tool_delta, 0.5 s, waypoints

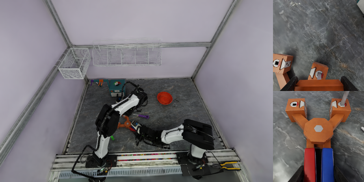R -12 846 301, -65 58 49, 61 0 79, 41. L -91 772 428, -52 83 20, 39 2 92, 65. Camera 873, 0 78 63, 100 0 0

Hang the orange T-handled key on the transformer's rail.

R499510500510501493459 L501499501495501509485
